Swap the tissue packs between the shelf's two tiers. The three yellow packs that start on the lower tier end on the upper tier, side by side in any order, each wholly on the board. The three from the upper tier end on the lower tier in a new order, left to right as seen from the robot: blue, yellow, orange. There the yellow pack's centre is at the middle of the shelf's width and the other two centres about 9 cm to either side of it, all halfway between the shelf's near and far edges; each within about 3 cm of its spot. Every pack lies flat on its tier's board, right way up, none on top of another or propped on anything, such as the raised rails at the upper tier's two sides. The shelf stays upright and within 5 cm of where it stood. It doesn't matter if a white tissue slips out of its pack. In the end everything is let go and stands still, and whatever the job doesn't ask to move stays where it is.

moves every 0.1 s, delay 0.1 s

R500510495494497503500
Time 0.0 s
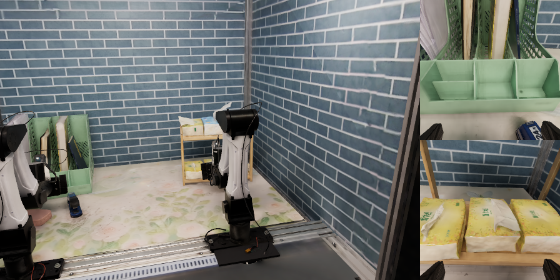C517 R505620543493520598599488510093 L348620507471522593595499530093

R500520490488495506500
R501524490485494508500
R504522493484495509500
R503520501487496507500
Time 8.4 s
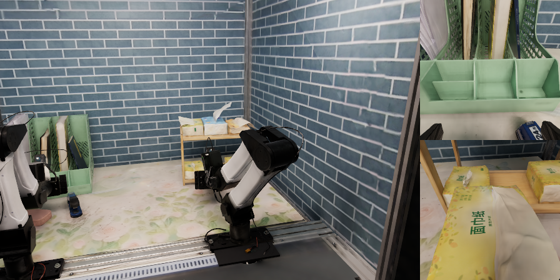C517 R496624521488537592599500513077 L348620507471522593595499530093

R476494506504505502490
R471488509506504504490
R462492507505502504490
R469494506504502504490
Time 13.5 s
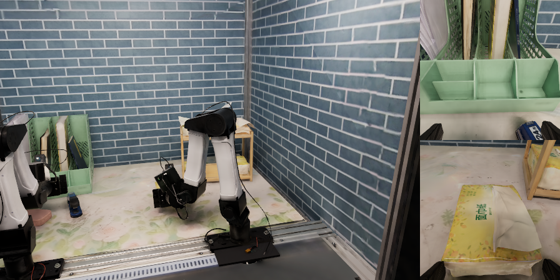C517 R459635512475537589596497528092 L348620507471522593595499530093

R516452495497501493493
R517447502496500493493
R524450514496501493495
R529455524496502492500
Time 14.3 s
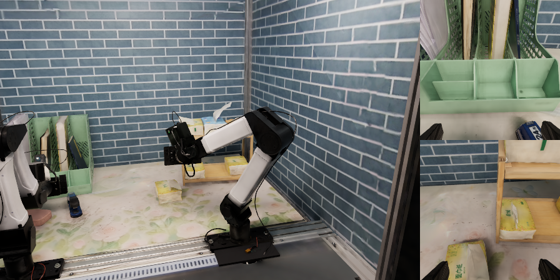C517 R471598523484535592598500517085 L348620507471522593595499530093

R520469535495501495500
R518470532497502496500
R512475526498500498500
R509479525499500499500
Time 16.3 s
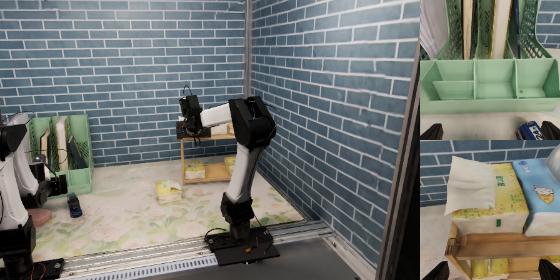C517 R481584547494539592600498508085 L348620507471522593595499530093

R500496500
R500498500
hold
hold
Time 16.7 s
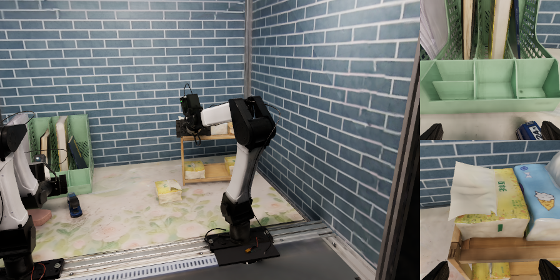C517 R480583547492538592600498510085 L348620507471522593595499530093

hold
R499500507501501501500
R496501515
R495502524
R494505530500501501500
R495506529
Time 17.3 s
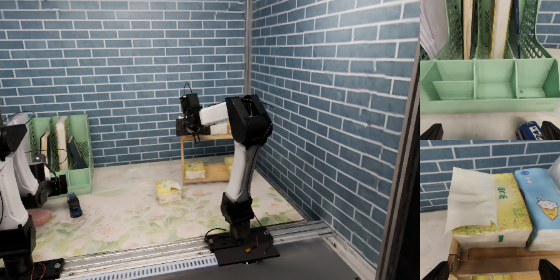C517 R480583551493537592600499508085 L348620507471522593595499530093

R495505527
R495505524
R496505524
R497506520499500500500
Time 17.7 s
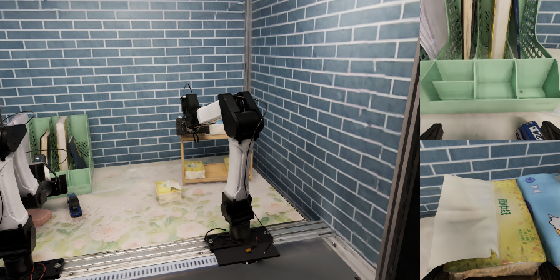C517 R479584559494538592600499507085 L348620507471522593595499530093

R498506516
R498504509
R500503504
R500502502500501500460
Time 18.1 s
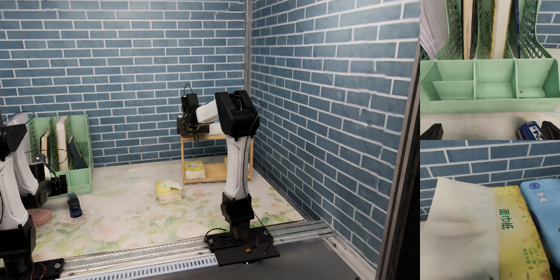C517 R479585565493538592600500507085 L348620507471522593595499530093

R500503501500501500460
R498503501499500500472
R497503501499500500477
R497503501499500500477
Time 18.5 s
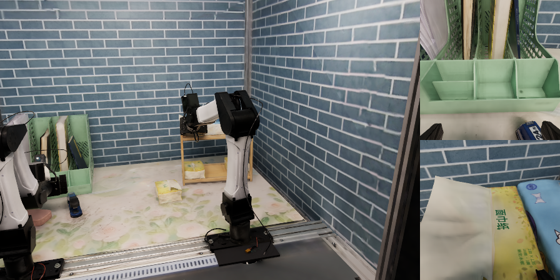C517 R480585565494538592600499506063 L348620507471522593595499530093

R497503501499500500477
R498503501
R499503500
R502492497501500500490
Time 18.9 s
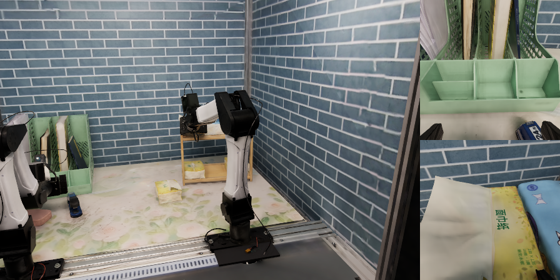C517 R479585565494538592600499506063 L348620507471522593595499530093

R504481493
R504481494
R503482496
R503485496
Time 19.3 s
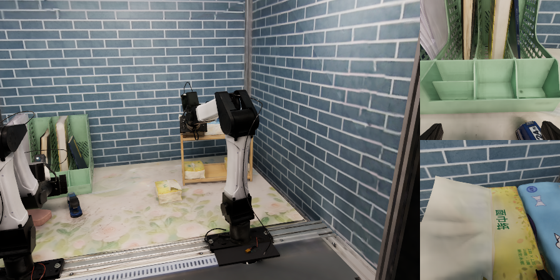C517 R479584565495539592600499506063 L348620507471522593595499530093

R503487495
R502488495
R502487496503500501490
R502487496503500501490
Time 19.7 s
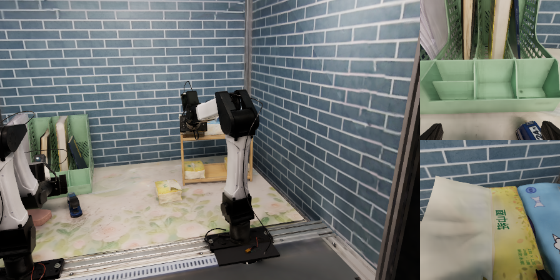C517 R480583565495539592600499506063 L348620507471522593595499530093

R502490498
R501495499
hold
hold
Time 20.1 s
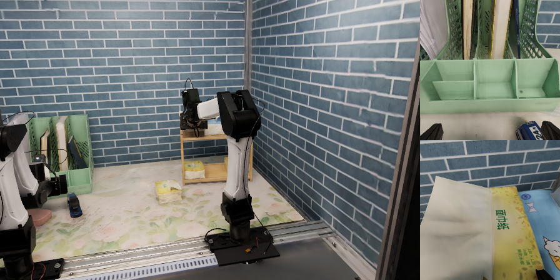C517 R480580564494537593600500506063 L348620507471522593595499530093

hold
R501503489500501500490
R503505478500502500490
R508506464500503499490
R509509456499504499490
R511512455498505498490
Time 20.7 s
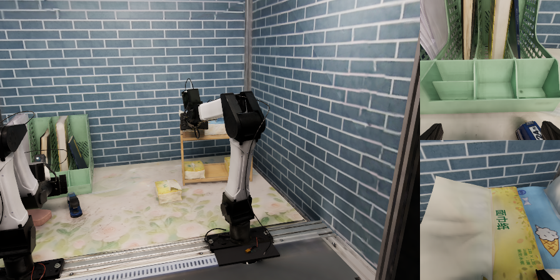C517 R481578557494535593600499507063 L348620507471522593595499530093

R514516455496505498490
R515520456494505497490
R515521455494505497490
R513520455494505497490
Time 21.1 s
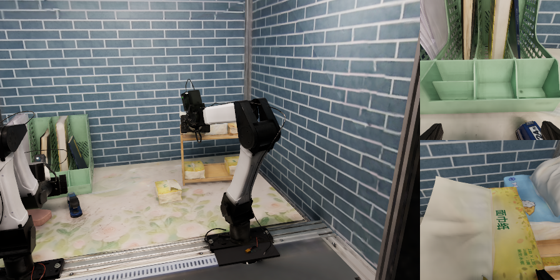C517 R483577545495534594600499506063 L348620507471522593595499530093

R513521454494504497490
R512521466494505497490
R514526467495503497490
R515531465495502497490
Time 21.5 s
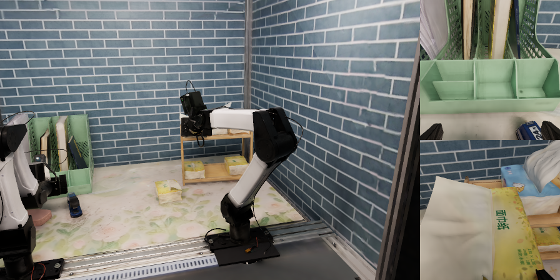C517 R485577529494534594600501506063 L348620507471522593595499530093

R513532467495500496490
R515537474496498497490
R516545482497495498490
R513545488496495497490
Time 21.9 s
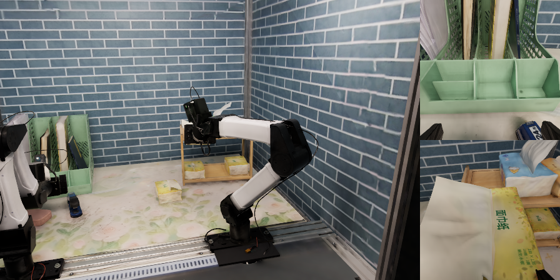C517 R487581520491535593600501509063 L348620507471522593595499530093

R511542495497494498490
R509538501499493499490
R511545503499492499490
R512546502500492499490
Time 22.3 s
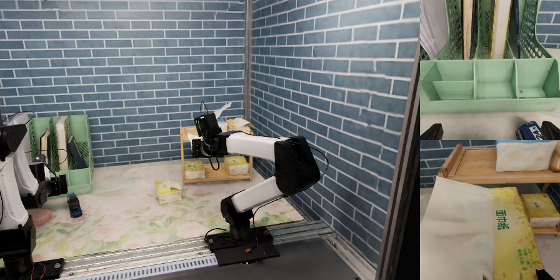C517 R495595517489537592599500512063 L348620507471522593595499530093

R511542503501492500490
R511540504502492500490
R513539506502494500490
R514536508502495500490
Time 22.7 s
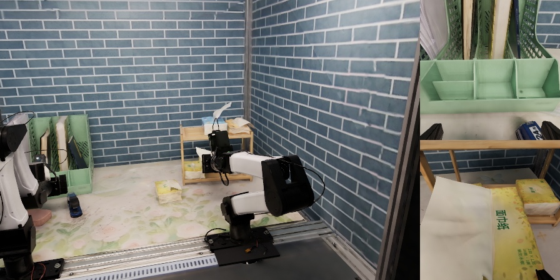C517 R502607517488538592599500513063 L348620507471522593595499530093

R510529507502495500490
R508523510504496500490
R505518512505497500490
R503513511504497501490
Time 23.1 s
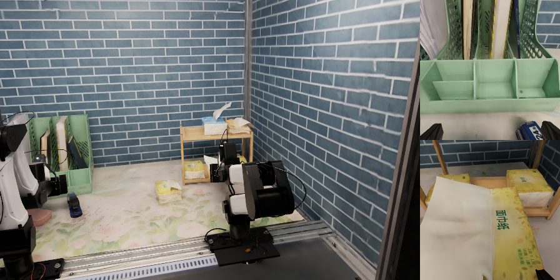C517 R509617519490537592599499511063 L348620507471522593595499530093

R500505513505498501490
R497497515506498501490
R496497515505499501490
R497498512504499501490
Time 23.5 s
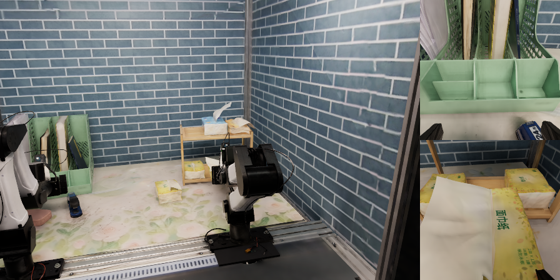C517 R511620523490535593599499511063 L348620507471522593595499530093

R498498509503499501490
R498498507502499501490
R498502506
R499505505499499500490
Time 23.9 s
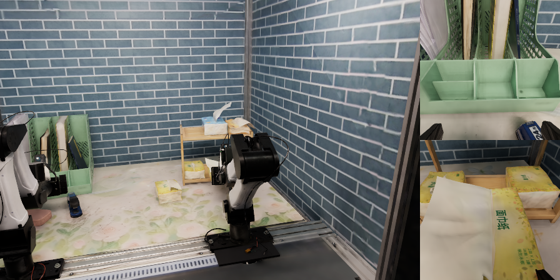C517 R510622526490536593599499511063 L348620507471522593595499530093

R499504505499500500490
R499501504
R499498504
R499497503
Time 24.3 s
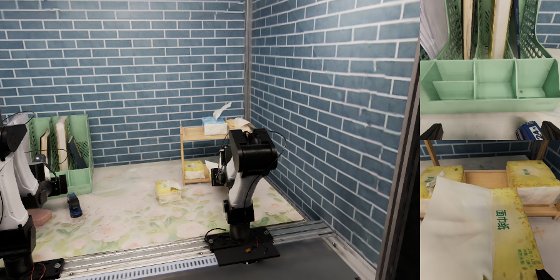C517 R510625526490539592599499511063 L348620507471522593595499530093

R499498502
R499499502
R500499502
hold
hold
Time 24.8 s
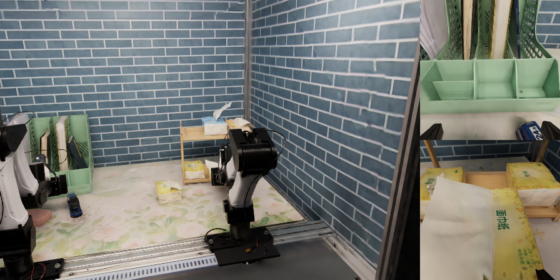C517 R510624527490538592599499511063 L348620507471522593595499530093

hold
hold
hold
hold
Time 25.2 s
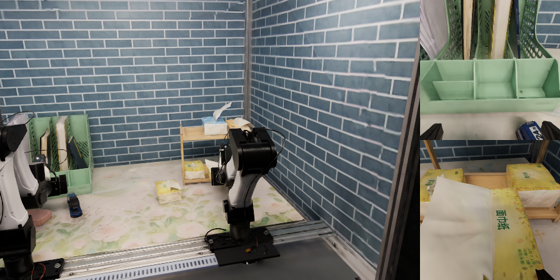C517 R510624527490538592599499511063 L348620507471522593595499530093

hold
R500498506502500501490
R500494512504501501490
R498494516505501501490
R497494517505501501490
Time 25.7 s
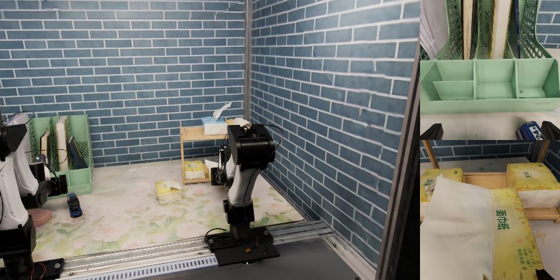C517 R510625529490538592599499511063 L348620507471522593595499530093

R496493518506501501490
R497494518506501502490
R497495518506501502490
R497495518505501502490
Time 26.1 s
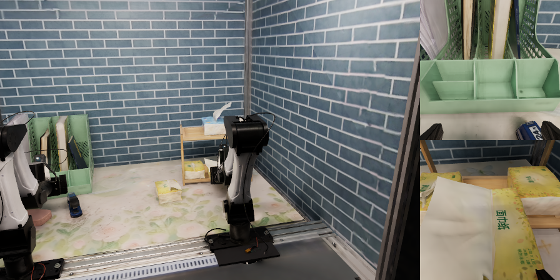C517 R509626534490537593599499511063 L348620507471522593595499530093

R497495522505501502490
R496496524505501501490
R496500529504500501490
R496502531503500501490
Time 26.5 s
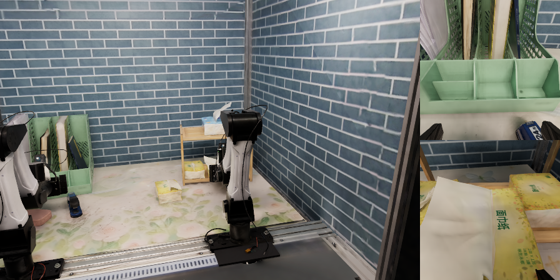C517 R508626540490534593599499511063 L348620507471522593595499530093

R495504534
R495505535502499501490
R495508532
R496509528500499500490
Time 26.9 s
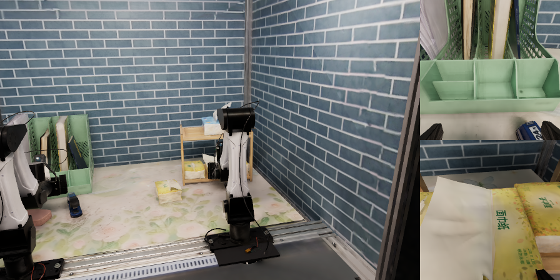C517 R506628554490533594599499511063 L348620507471522593595499530093

R496511524498499500490
R497512520497499499490
R498513514496499499490
R499517509494499499490
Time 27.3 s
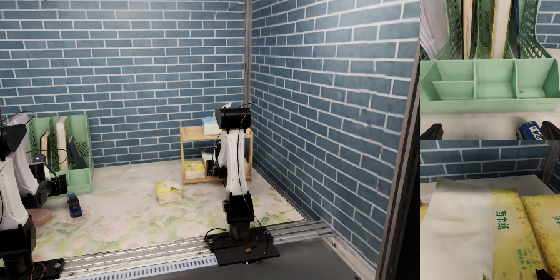C517 R505628563490531595599499511063 L348620507471522593595499530093

R499520506493499499490
R500521505492499499490
R500520503492499499490
R501516502493500499490
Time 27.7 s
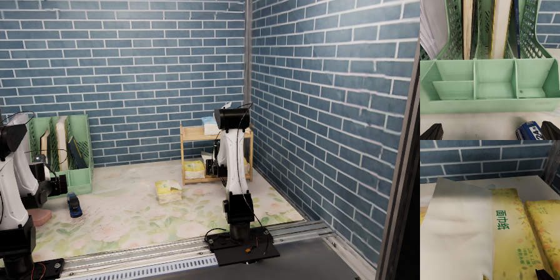C517 R504630568489532594599499511063 L348620507471522593595499530093

R501513502494500499490
R502512502494500499490
R502513501494500499490
R502512499494500499490
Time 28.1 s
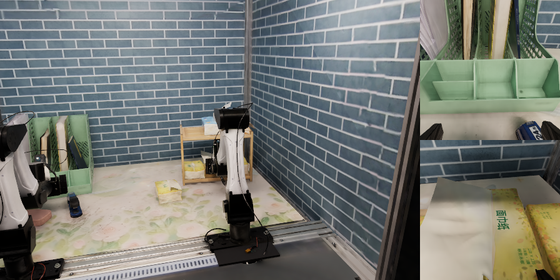C517 R504630570489533594599499512063 L348620507471522593595499530093

R503512497495500499490
R503512496495500499490
R503512496496500499490
R503511496496500499490
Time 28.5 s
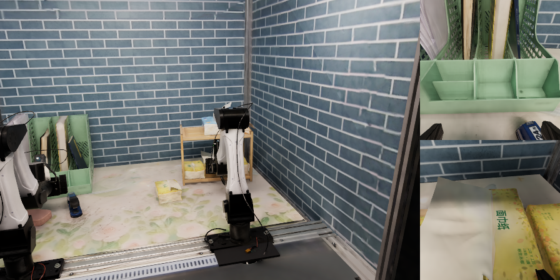C517 R504630570489534594599499511063 L348620507471522593595499530093

R502511496496500499490
R501510496496500500490
R500508497
R500505497
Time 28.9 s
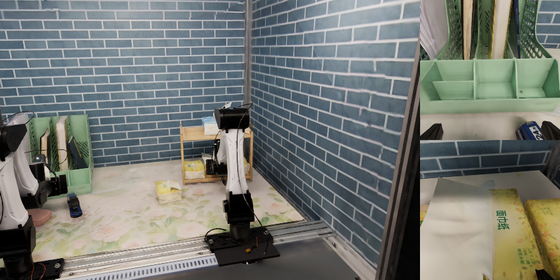C517 R504632570490536593599499511063 L348620507471522593595499530093

R500503498
R500503498
R500502498
R500502498
R500503498
R500502498
R500502498
R500502498
R500502499
R500502499
R500502499499500500517
R500502499500500500517
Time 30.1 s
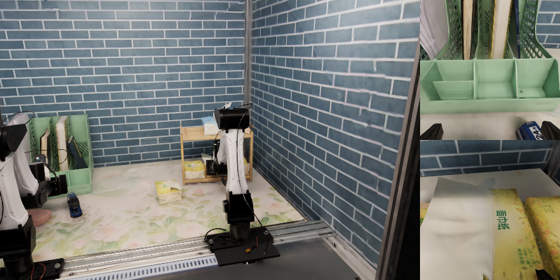C517 R504632570490537592599499511064 L348620507471522593595499530093

R500502499500500500514
hold
R500498502
R500497502
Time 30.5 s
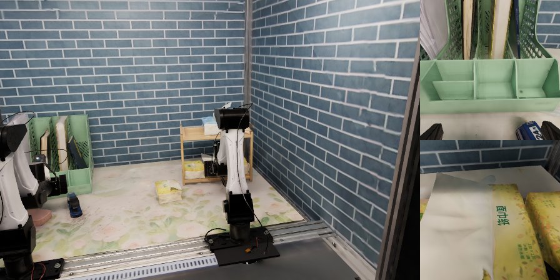C517 R504633569490538592599499511078 L348620507471522593595499530093

R499491501503500500500
R498485499504500500500
R498484492504500500500
R498483484505500500500
R501482478505501500500
R503481477506502500500
R504480471504502501500
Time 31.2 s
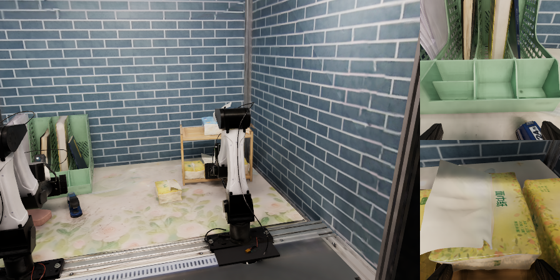C517 R505634562490540591599499512078 L348620507471522593595499530093

R504480466503501501500
R503480471503501500500
R506483470502502500500
R510487467501503500500
